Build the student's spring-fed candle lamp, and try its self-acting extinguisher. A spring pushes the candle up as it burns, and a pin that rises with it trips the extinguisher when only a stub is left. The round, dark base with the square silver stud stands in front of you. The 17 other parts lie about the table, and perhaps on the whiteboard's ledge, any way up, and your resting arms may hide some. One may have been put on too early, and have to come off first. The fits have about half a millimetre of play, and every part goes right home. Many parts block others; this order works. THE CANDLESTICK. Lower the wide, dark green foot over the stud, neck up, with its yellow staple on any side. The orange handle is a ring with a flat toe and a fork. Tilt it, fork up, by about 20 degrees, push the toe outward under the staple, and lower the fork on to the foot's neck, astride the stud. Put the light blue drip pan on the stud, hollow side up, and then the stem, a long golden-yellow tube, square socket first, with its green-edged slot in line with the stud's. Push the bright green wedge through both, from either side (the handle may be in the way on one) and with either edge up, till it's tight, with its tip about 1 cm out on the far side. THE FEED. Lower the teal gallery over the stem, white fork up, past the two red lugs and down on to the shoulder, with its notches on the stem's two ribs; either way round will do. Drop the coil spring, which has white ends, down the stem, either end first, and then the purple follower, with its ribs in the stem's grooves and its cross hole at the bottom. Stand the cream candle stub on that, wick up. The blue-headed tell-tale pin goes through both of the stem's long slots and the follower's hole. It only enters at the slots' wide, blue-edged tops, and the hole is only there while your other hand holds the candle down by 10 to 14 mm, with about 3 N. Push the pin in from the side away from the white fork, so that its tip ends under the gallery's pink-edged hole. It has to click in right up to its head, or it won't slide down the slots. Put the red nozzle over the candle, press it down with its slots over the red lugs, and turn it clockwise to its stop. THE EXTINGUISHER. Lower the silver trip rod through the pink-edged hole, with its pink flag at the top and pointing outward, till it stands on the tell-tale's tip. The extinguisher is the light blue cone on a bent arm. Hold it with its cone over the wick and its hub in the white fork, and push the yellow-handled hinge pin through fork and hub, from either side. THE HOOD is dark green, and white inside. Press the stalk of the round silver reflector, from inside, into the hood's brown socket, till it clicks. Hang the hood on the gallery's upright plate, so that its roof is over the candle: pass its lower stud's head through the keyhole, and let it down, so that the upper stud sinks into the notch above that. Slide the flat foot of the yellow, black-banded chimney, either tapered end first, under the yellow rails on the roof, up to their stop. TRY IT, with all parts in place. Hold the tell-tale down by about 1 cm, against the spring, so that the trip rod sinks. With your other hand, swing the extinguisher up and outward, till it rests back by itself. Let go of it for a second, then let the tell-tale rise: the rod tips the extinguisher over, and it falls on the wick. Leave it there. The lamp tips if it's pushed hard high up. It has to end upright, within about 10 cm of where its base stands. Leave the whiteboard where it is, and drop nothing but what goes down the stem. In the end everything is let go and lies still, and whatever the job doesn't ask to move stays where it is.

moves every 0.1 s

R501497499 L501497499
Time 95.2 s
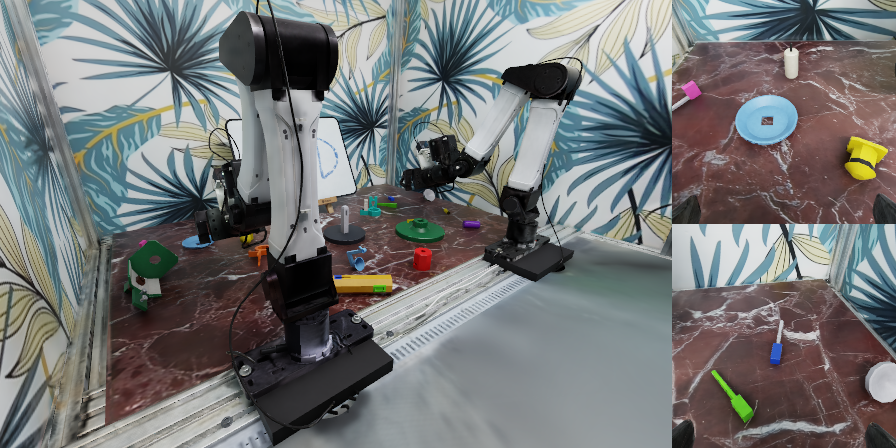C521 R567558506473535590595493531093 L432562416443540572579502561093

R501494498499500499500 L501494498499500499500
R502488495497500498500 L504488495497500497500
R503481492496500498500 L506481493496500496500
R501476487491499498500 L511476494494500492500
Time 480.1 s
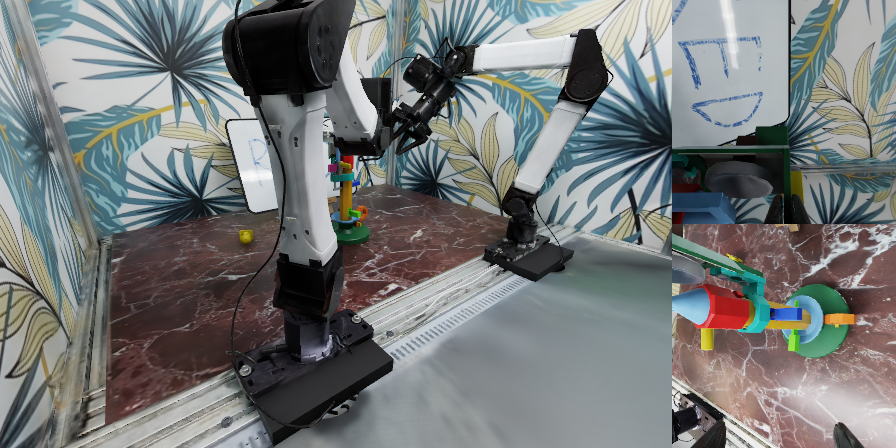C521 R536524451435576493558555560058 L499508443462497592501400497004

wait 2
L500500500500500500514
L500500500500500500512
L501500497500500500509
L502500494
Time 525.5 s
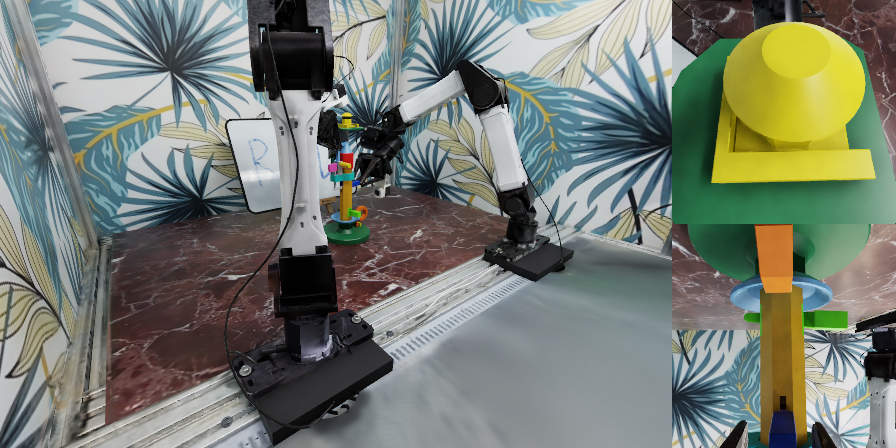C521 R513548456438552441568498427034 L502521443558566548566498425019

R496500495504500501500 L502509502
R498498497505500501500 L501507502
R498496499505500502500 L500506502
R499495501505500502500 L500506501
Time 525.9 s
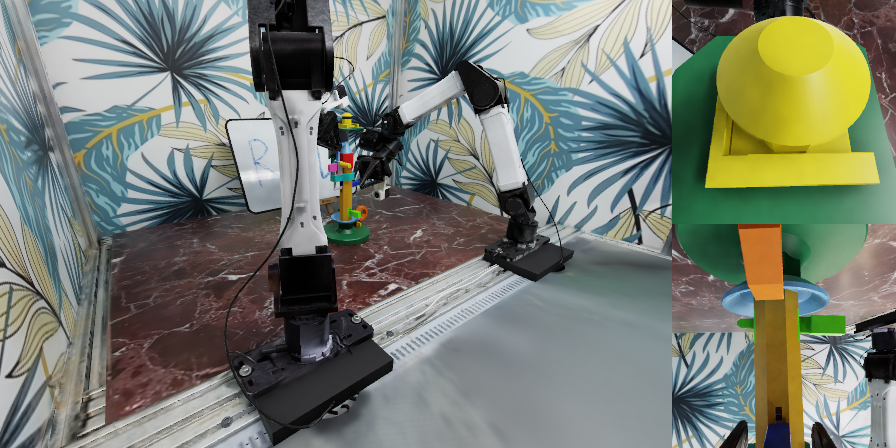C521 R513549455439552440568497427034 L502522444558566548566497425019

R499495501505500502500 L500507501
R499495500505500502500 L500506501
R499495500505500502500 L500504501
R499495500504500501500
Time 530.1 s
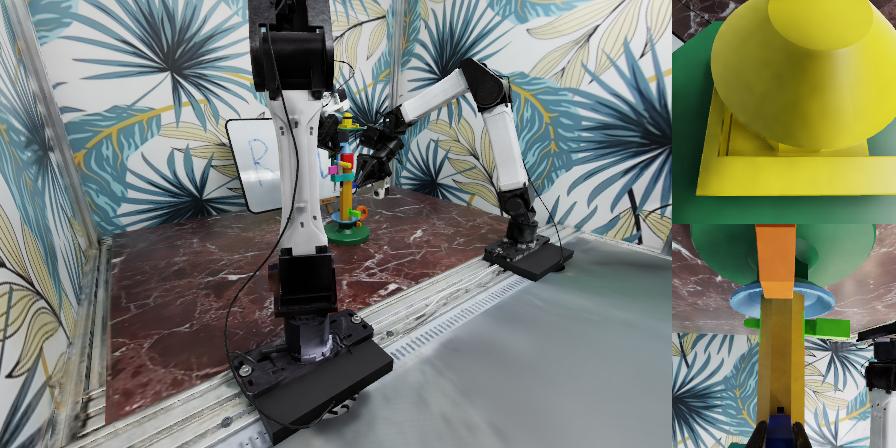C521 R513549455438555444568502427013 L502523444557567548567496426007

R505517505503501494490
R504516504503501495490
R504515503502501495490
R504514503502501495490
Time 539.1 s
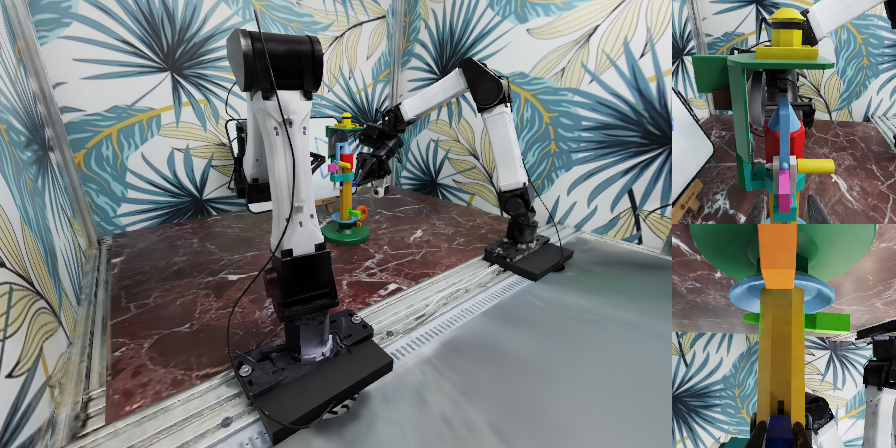C521 R513548455439555443569502427014 L492526434576494565565498424021

R499498499
R500499499
hold
hold
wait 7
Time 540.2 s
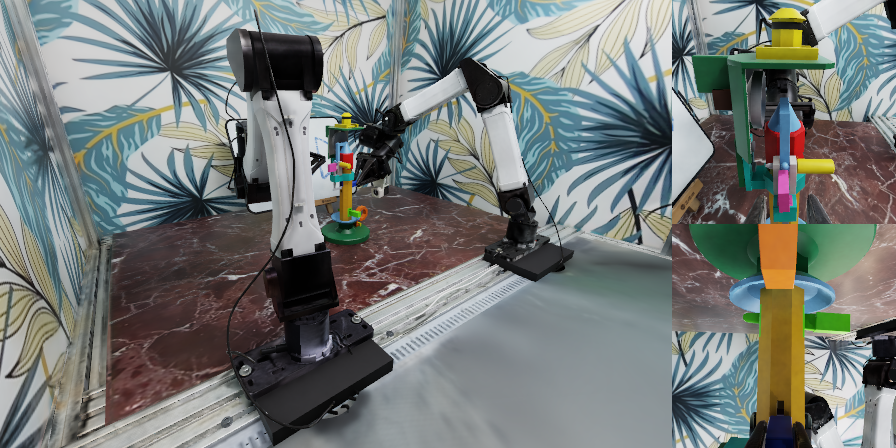C521 R513548455439554443569502428014 L492526434576494565565498424021

R500499500500500500540 L494490496500500500539
R500500500500500500540 L489480491499500499539
R502499502501500500536 L485470486500500500520
R505498504501500500509 L486465483
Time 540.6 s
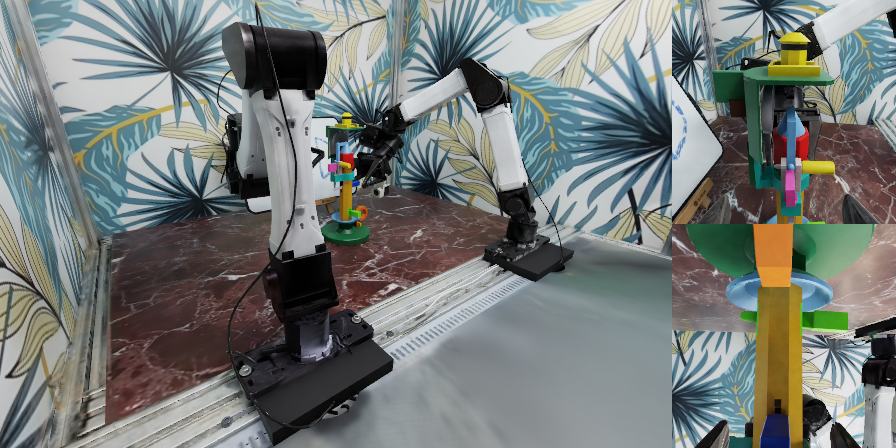C521 R513548454439554442569502428057 L487520431574494567567499426060

R511495507500499499505 L493475488
R517491511500499498500 L498486494498504499500
R524487519 L502494499497504499500
R527484522 L502496500498503499500
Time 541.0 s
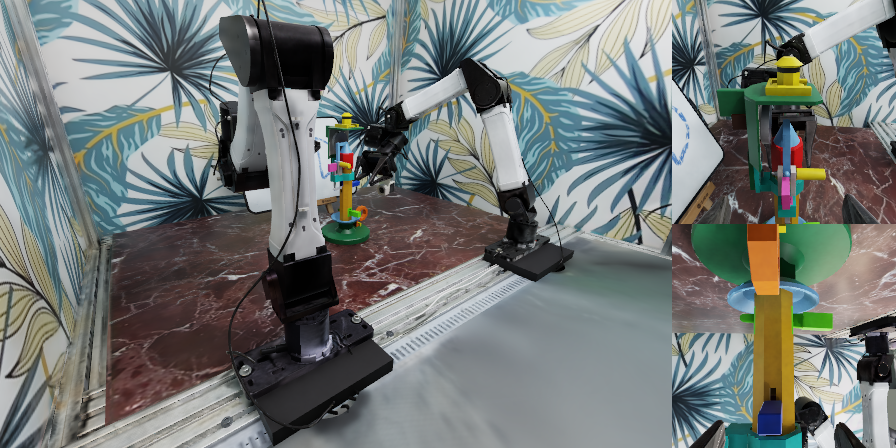C521 R518546459439554442569500428059 L486517429574494566567498425060

R524486518501498499500 L501495501
R521489514 L501495501
R518491511 L501495501
R516492510500498500500 L501498501
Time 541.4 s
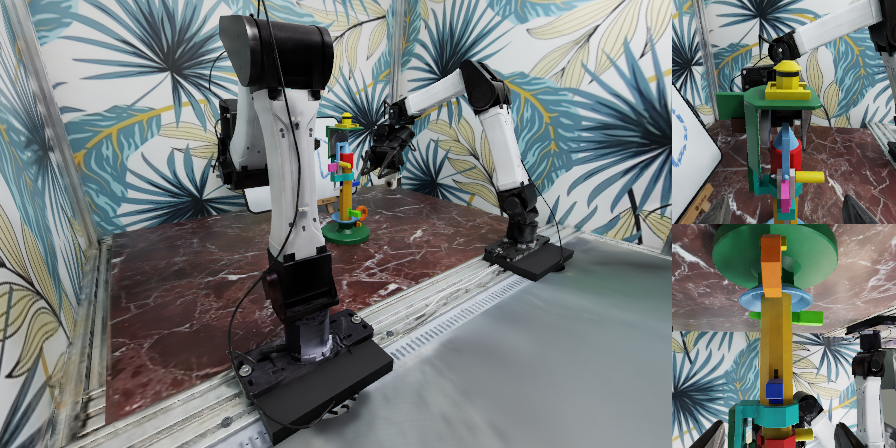C521 R524544464440554441570500428059 L486515429575494566566498425060

R514492509
R511492509
R507493508502500501500
R505494508
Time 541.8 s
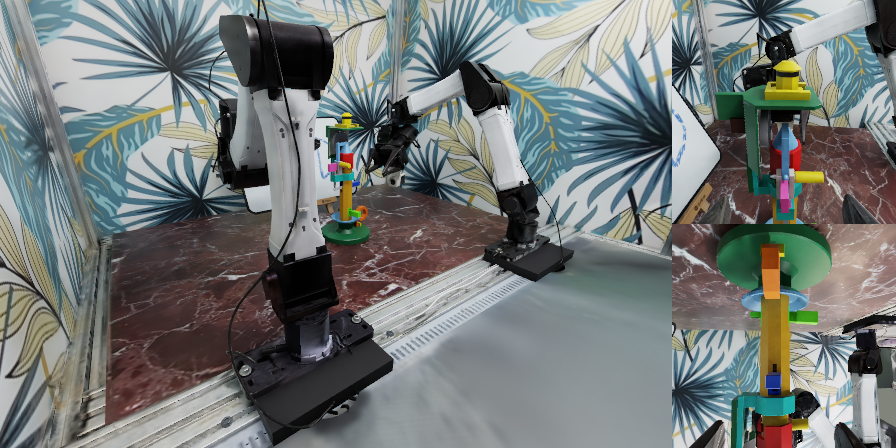C521 R528543467440554441570500429059 L486515429575494565565498424060

R505494509
R505494510
R504495510502501501500
R503496506
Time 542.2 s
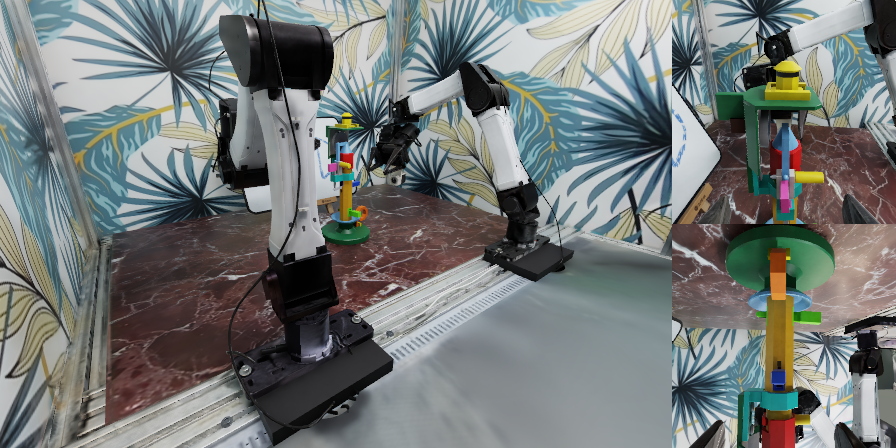C521 R529542469439554442569501428059 L486515429575494565565498424060

R502496503
R501496502
R501496502
R501496502
R501496502
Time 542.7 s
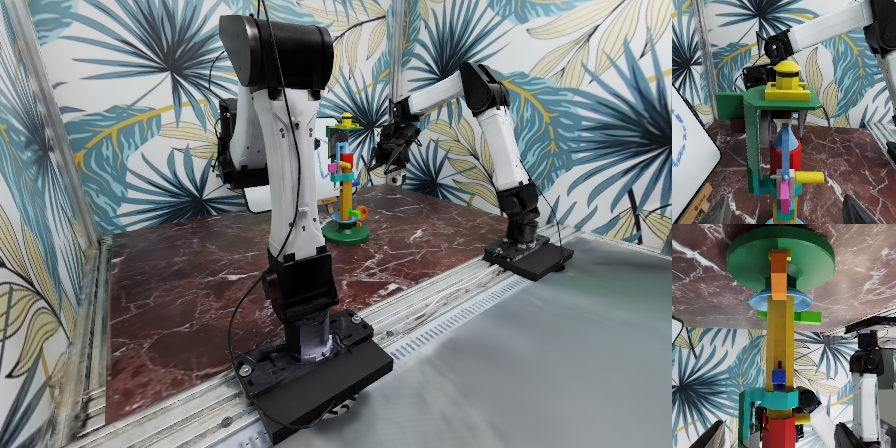C521 R529542469438553442569502428059 L486515429575494565565498424060

R501497502
R500498501
hold
hold
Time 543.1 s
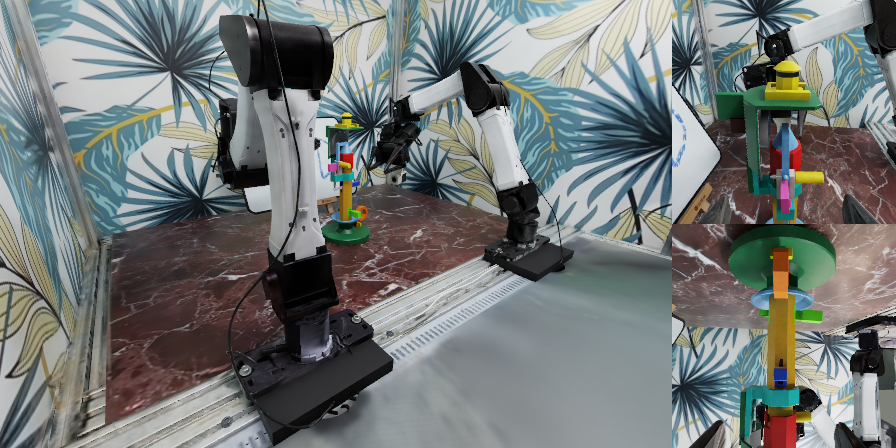C521 R529541470438553442569502428059 L486515429575494565565498424060

hold
hold
hold
hold
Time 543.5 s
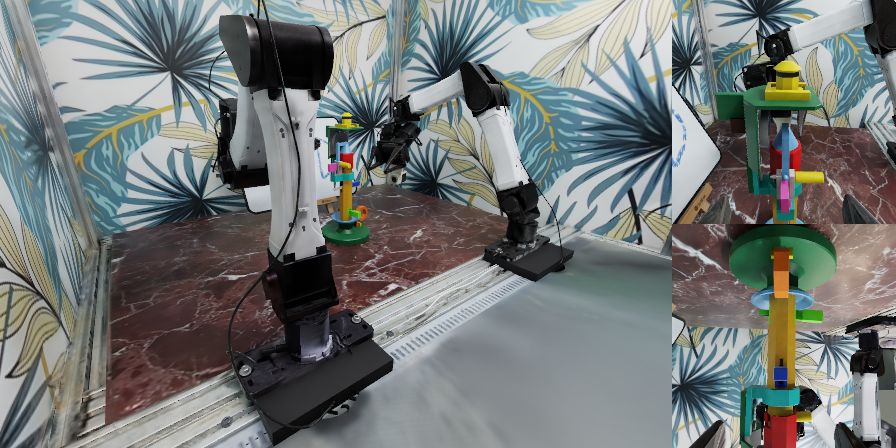C521 R529541470438553442569502428059 L486515429575494565565498424060

hold
hold
hold
hold
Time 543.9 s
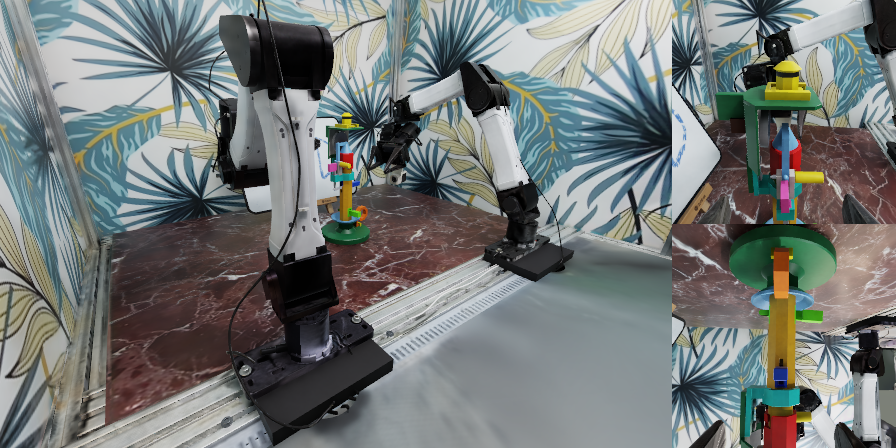C521 R529541470438554442569502428059 L486515429575494565565498424060

hold
hold
hold
hold
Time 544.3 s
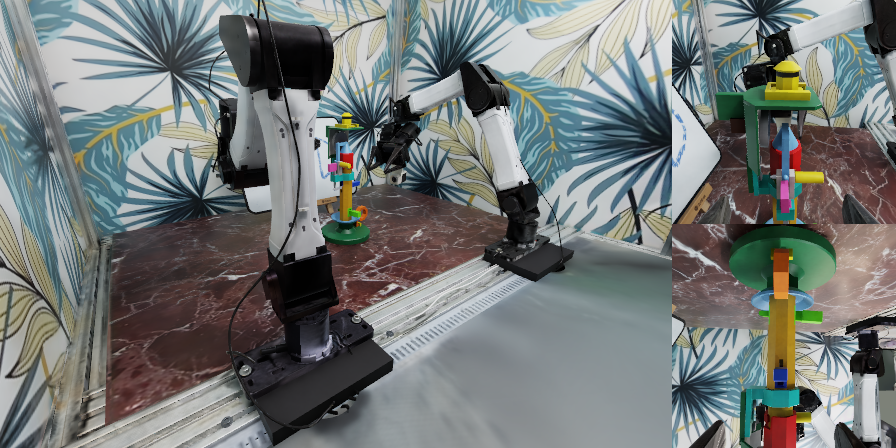C521 R529541470438554442569502428059 L486515429575494565565498424060

done
